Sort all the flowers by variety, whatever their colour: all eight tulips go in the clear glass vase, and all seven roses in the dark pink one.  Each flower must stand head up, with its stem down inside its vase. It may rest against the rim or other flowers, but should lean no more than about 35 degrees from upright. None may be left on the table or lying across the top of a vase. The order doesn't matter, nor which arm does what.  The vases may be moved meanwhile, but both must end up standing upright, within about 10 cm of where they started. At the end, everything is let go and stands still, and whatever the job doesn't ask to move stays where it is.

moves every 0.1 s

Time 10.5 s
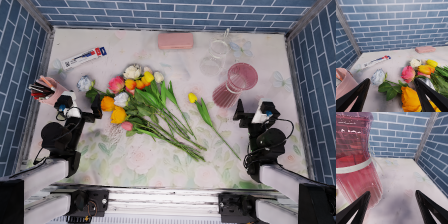C574 R581659307510520597599491492092 L427653311512516598599503487092

R498497490493497498460 L494495489494504496500
R496494479486494496460 L487490478488509493500
R495491471480492494460 L483485468483513489500
R494499466474491493475 L489491464478517487500
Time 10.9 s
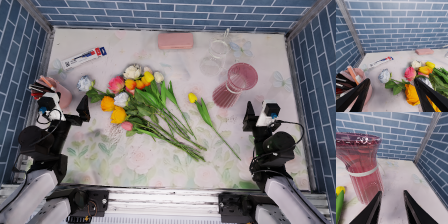C574 R580650301507523597599487496038 L418644306514518597599498486092

R493515465466490492484 L498505463472521485500
R491522462462489492500 L502513459468523483500
R489521461462489492500 L504512455468524482500
R487516461463489492500 L506505453471525481500
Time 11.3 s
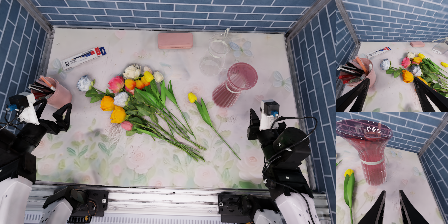C574 R578649294502548588598480509029 L410642297528539588596483477092

R484510462465489492500 L508499451474525480500
R482505463467489492500 L509497450475524479500
R479500466468489492500 L511492448476524478500
R480499468468490492500 L511486447478523478500
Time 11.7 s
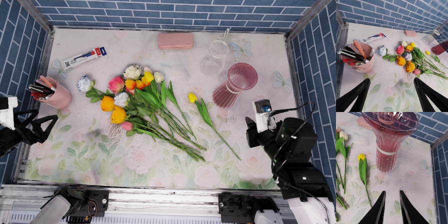C574 R571647287495570571594480527029 L403642287546555569588465469092

R479496471469491491500 L516485458485519482500
R478493472470492490500 L522486469492514485500
R479492474472493490500 L526488479497509489500
R484492476475495491500 L521490488499506492500
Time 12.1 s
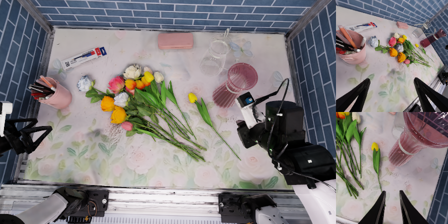C574 R561643283493586551589482543029 L404640279558557558581454464092

R490494477478497492500 L514490493500503494500
R497497480484500494500 L510491496500502495500
R498497482486500495500 L509491497500501495500
R497496485488500495500 L507491498501500495500
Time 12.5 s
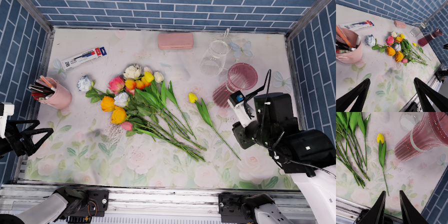C574 R558642279495592539587485548029 L406640278560557556579452463092

R495494488489499496500 L505492499501500496500
R495494490490499496500 L503494500
R496494489490499496500 L502496501
R496494490491499496500
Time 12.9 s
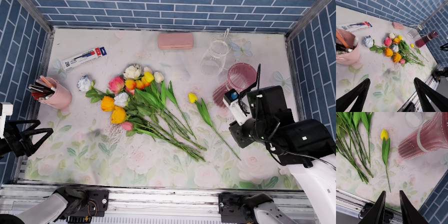C574 R556640278496595531585487551029 L407638278563554556578450462092

R496494490491499496500
R499495490493500497500
R501497491494500497500
R502498492496501498500
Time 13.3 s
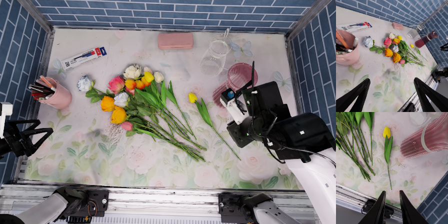C574 R554639277497597526584489553029 L407638278563554556578450462092

R502498493496500498500
R501498495497500498500
R501498495497500498500
R501498496
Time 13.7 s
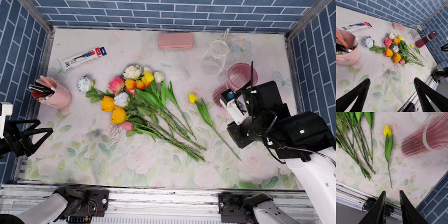C574 R554639277497597524584489553029 L407638278563554556577449462092

R502499497
R502500498
hold
hold
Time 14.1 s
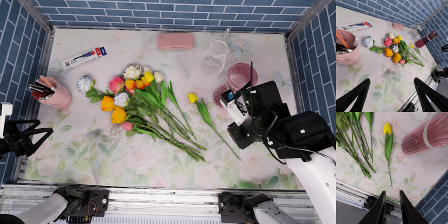C574 R554638276499597523584489553029 L407638278563554556578450462092

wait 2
R495513506
R490526511
R486538516
R484545518
R483544521
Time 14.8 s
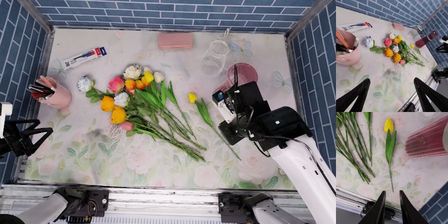C574 R551649279500598520584489554029 L407638278562554557578450462092

R483542522503500502500
R483541523504500502500
R484542522504500502500
R484542521504500502500
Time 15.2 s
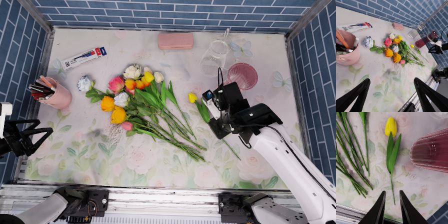C574 R547662285499598520583489554029 L407638278562554557578450462092

R488542519504500501500
R492538516503501501500
R495534513503501501500
R497522509503500501500
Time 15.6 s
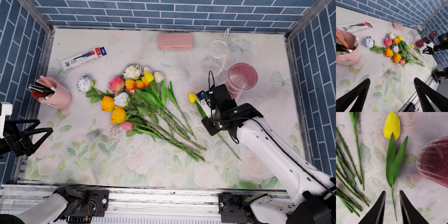C574 R544673289499598521584489554029 L407638278562554557578450462092

R498519507503500501500
R499518506
R500518503
R502519501
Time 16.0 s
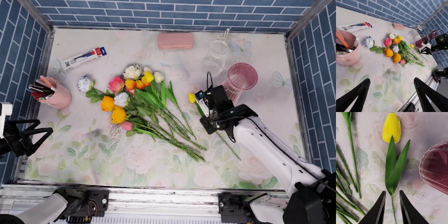C574 R543677291499597523584489554029 L407638278562554557578450462092

R502516501
R502513501
R503513500
R503514499
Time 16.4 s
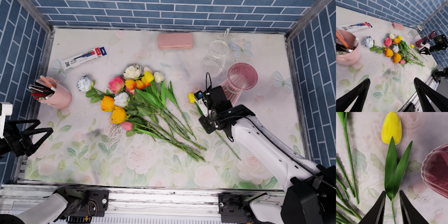C574 R543679292498597524584488553029 L407638278562554557578450462092

R502514500
R501513501
R501510501
R501507500
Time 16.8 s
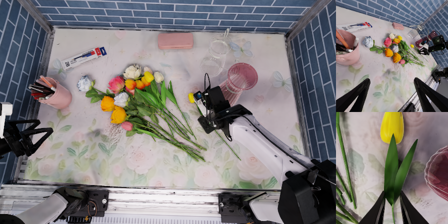C574 R543682292499597523584488554029 L407638278562554557578450462092

R501505500
R501504500
R501504500
R502504500
R502504499
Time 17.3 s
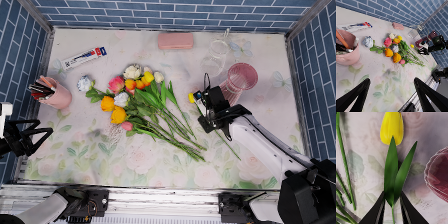C574 R543682293498597524584488553029 L407638278562554557578450462092

R502504498
R502503498
R502503498
R502501499
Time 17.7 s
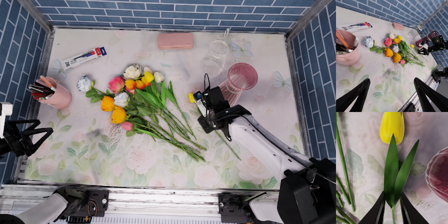C574 R543683292498597524584488554029 L407638278562554557578450462092

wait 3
R500503500
R500506501
R500506501
R499507502
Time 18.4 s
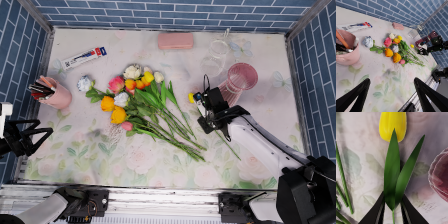C574 R543684292499597523584488554029 L407638278562554557578450462092

R499507503
R500500500
hold
R500499499
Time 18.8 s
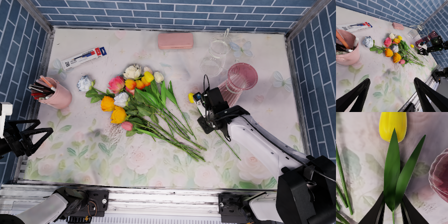C574 R543684292499597523584488554029 L407638278562554557578450462092

hold
R500499499500500500472
R501499499500500500472
R500499500500500500490
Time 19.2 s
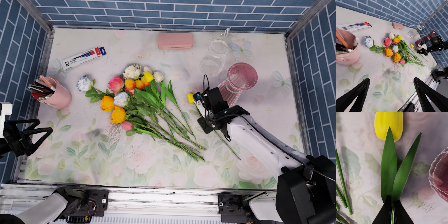C574 R543685292499597523584488554003 L407638278562554557578450462092

hold
hold
hold
R501483499504500503499
R501468499508500507499
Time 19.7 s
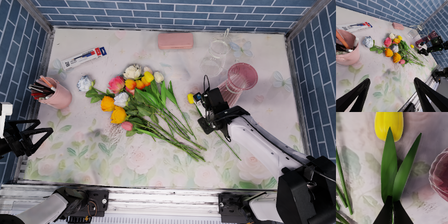C574 R543684291499597524584488554002 L407638278562554557578450462092

R502449497514500512499
R502436499518500516499
R503432497520500518499
R502435494520499518499
